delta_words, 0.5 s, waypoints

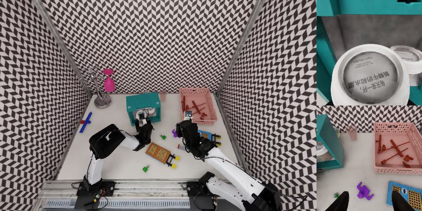R 145 670 415, -1 50 86, 100 0 1, 63. L -125 788 534, -23 15 96, 97 -1 24, 53. Camera 878, -1 77 64, 100 1 0

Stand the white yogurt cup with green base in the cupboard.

R right 0 close 1 L left 7 down 6 away 1 ccw 2 tipleft 1 close 2
